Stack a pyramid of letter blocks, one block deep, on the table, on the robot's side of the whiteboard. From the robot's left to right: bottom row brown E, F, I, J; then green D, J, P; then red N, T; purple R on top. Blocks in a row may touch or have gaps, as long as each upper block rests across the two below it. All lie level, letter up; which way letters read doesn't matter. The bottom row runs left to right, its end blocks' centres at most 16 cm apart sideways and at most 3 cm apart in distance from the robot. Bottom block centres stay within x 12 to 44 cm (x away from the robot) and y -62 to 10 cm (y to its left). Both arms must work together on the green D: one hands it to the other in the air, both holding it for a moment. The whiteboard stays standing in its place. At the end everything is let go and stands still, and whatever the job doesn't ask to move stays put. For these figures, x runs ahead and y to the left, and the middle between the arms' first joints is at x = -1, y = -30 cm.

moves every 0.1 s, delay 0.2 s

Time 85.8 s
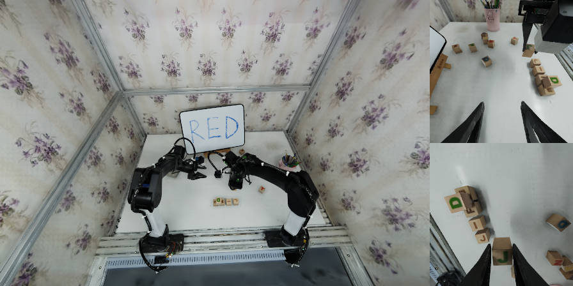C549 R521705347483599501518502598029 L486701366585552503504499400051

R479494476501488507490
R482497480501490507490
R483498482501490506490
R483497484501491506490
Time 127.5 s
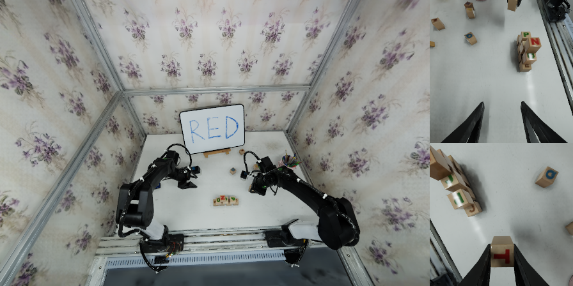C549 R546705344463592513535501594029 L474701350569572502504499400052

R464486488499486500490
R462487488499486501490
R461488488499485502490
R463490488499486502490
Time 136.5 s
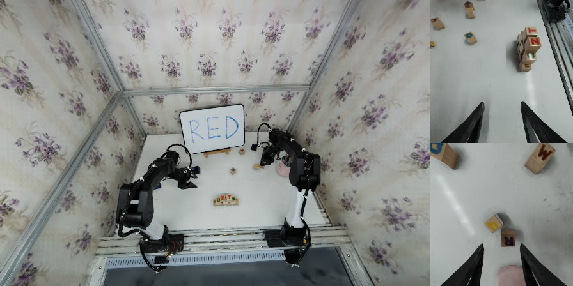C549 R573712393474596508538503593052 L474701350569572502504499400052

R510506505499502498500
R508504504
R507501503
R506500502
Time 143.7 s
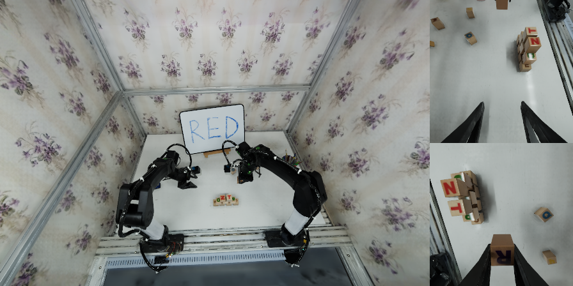C549 R531697352476597497506505600028 L474701350569572502504499400052

R479485478504499501490
R478484478504499502490
R475483476504498502490
R479484480504499502490
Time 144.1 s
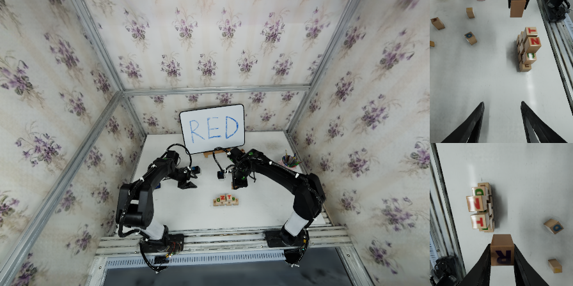C549 R523697344477597495500506600029 L474701350569572502504499400052

R483486485504500502490
R484487490505501502490
R484488491505501503490
R484489493505500503490
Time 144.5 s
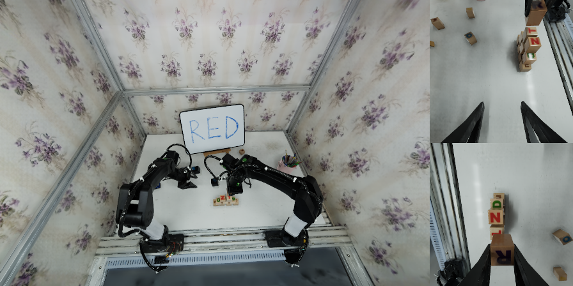C549 R517697336478597493495506600029 L474701350569572502504499400052

R487489496505501503490
R491493501505502503490
R493496504505502503490
R495499505504502503490
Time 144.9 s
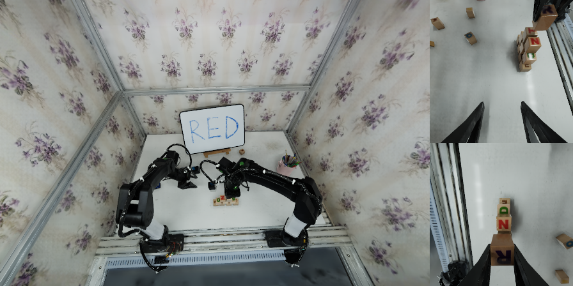C549 R513697331478597493494506600029 L474701350569572502504499400052

R497502503504502502490
R497503502503501502490
R497502502503501502490
R496498503504501502490
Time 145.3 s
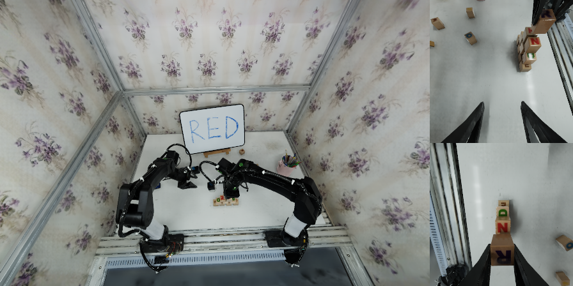C549 R512698332477597494495505600029 L474701350569572502504499400052

R497497502503501502490
R497496502503501502490
R498496502503501501490
R498496502503501501490
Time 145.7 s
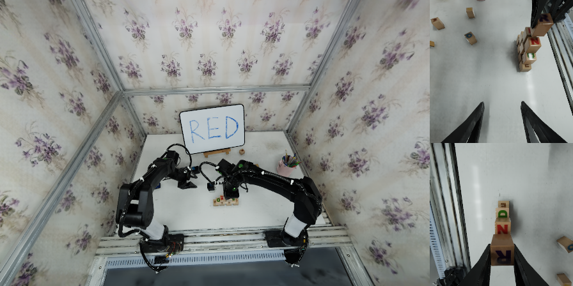C549 R512699332477597495495504600029 L474701350569572502504499400052

R498496502503501501490
R499496502503501501490
R500496501
R500496501
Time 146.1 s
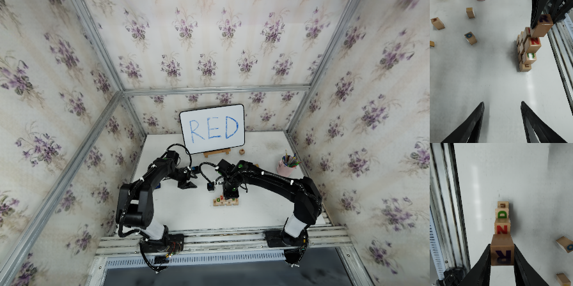C549 R511699332477597496495503600029 L474701350569572502504499400052

R500495500
R500495500
R500495500
R500498500
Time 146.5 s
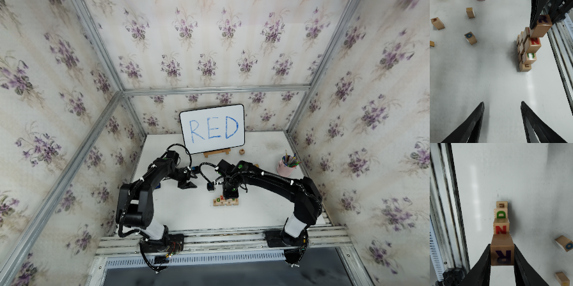C549 R511699332477597497496502600029 L474701350569572502504499400052

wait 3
R500503500
R500506500
R500509500
R499510500
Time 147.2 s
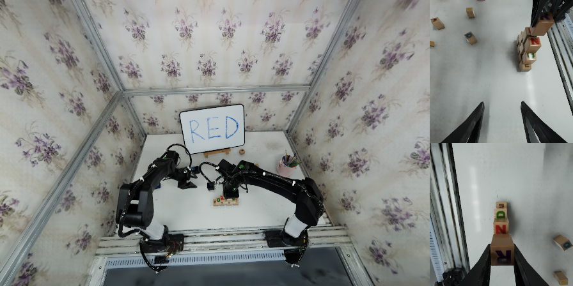C549 R511699332476597498496501600029 L474701350569572502504499400052

R499507500
R498504501
R498502501
R499502500
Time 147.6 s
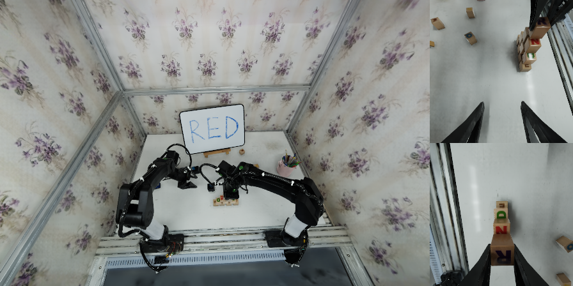C549 R512701332476597498496501600029 L474701350569572502504499400052

hold
hold
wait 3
R500501500499500500540
R500501500499500500540
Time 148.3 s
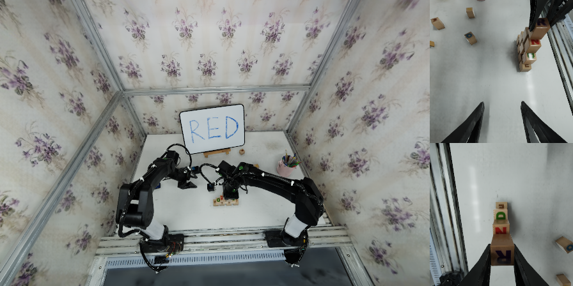C549 R511701332476597498496501600029 L474701350569572502504499400052

R500501500499500500534
hold
hold
hold
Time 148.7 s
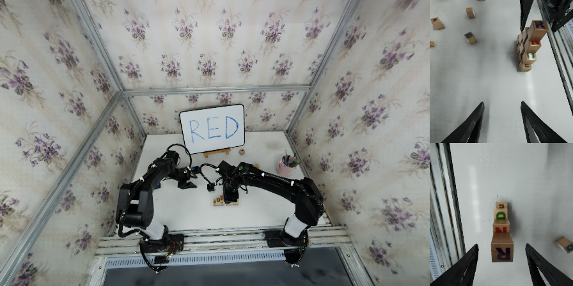C549 R511701332476597498496501600069 L474701350569572502504499400052

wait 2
R499488499
R499474499
R509461504499504500500
R520455508499509500500
R536470509498513498500
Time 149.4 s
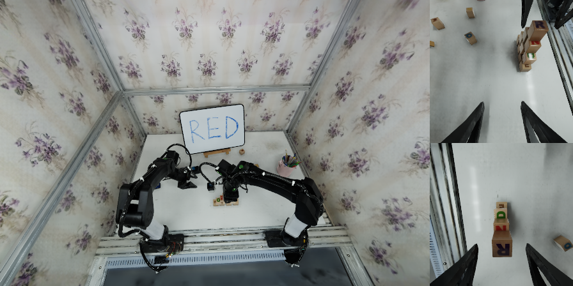C549 R511697332475597498496501600069 L474701350569572502504499400052

R546480511499516498500
R546488510500515499500
R543495508500513499500
R536499507500511499500
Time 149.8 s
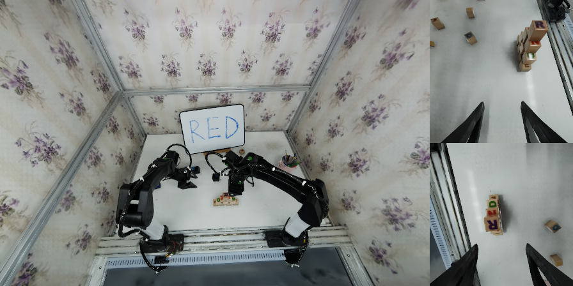C549 R519689337475597500508502600069 L474701350569572502504499400052

R529500507501509499500
R523499506501508500500
R517497504502505500500
R514496504502505500500
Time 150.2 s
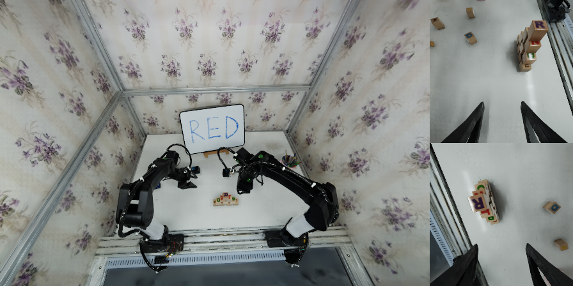C549 R530690340477597501520504598069 L474701350569572502504499400052

R512496504503504501500
R513496504503504501500
R513497504503504501500
R511496504503503501500
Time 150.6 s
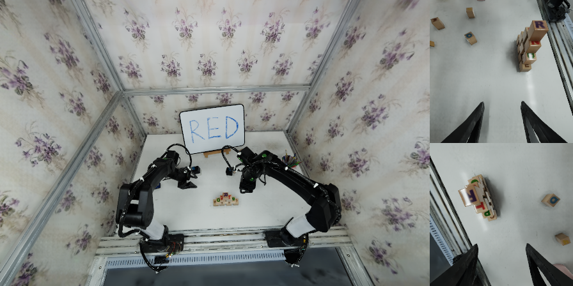C549 R534691342477597502525504597069 L474701350569572502504499400052

R510496505503503501500
R508496504503502501500
R506495503503501501500
R504495501503501501500
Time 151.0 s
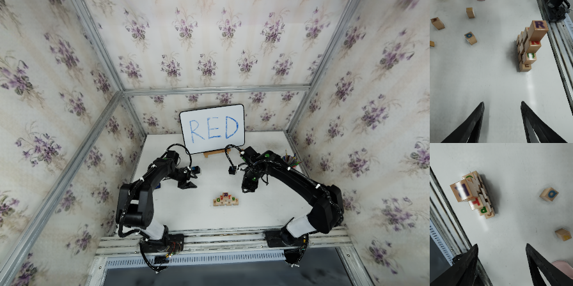C549 R537691343477597503529504596069 L474701350569572502504499400052

R503495501503500501500
R503494501
R503494501
R503495501
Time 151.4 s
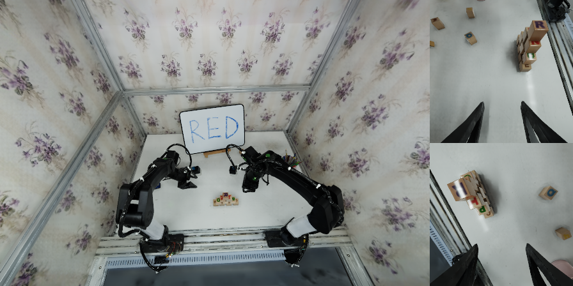C549 R537691343477597503530504595069 L474701350569572502504499400052

R502498501
hold
hold
hold
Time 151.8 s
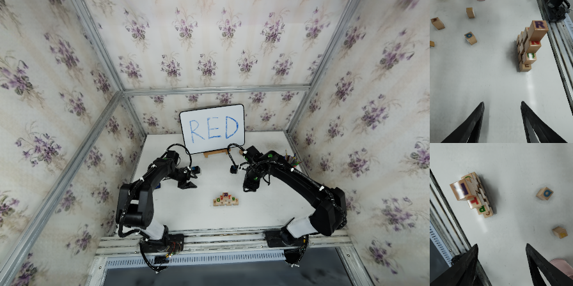C549 R538690343475597505530502596069 L474701350569572502504499400052

hold
hold
hold
hold
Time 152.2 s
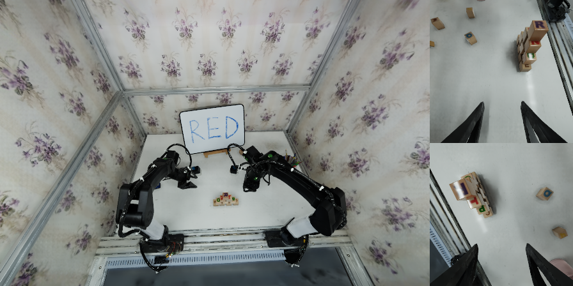C549 R538690343476597505529502596069 L474701350569572502504499400052

hold
hold
hold
hold
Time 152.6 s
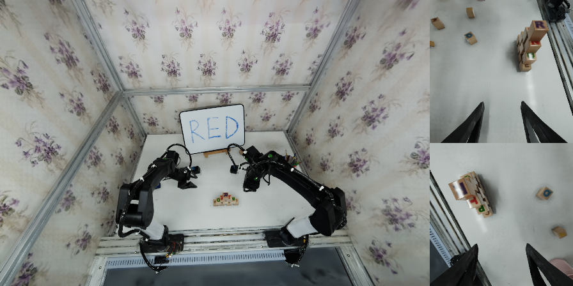C549 R538690343476597506529502596069 L474701350569572502504499400052

hold
hold
hold
hold
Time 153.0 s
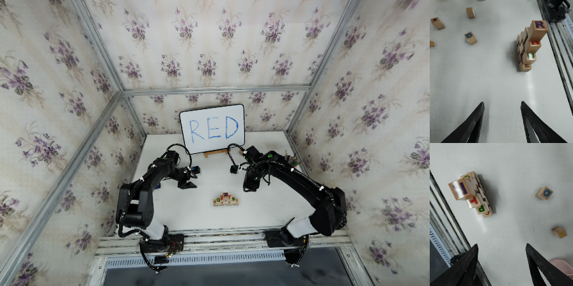C549 R538690343476597506529502596069 L474701350569572502504499400052

done
